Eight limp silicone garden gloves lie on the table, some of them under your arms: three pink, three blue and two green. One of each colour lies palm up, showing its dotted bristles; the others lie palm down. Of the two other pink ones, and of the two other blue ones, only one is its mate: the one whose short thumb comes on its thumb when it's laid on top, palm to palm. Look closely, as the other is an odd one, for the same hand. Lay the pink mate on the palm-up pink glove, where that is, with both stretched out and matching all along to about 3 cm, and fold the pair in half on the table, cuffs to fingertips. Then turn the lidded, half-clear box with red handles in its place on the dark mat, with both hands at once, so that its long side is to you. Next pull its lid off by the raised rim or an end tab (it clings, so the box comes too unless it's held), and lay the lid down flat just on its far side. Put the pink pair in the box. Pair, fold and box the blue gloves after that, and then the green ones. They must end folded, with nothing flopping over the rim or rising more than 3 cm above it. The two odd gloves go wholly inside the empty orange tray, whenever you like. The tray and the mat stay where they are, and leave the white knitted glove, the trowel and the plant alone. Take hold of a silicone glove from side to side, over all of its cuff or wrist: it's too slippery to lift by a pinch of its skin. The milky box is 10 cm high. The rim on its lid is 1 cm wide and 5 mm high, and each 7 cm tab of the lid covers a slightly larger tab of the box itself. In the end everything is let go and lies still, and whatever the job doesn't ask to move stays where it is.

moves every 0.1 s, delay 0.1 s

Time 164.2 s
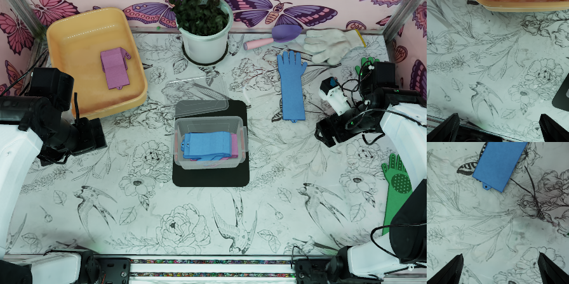C568 R580692338484595526590503543085 L423675315495599516594500534092

R531499520509517502500
R534501521509517502500
R531500519508516501500
R534500521509517501500
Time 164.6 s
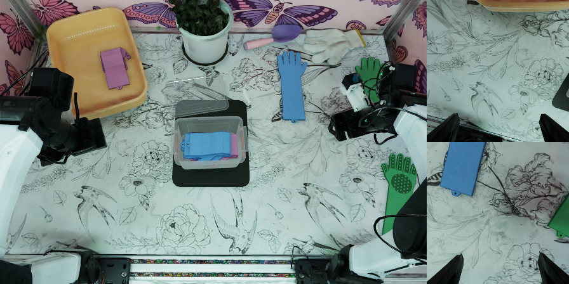C568 R590694341488594531596503528085 L423675315495599516594500534092

R535499523509518500500
R532498522509516499500
R537497523509518498500
R537494524510517497500
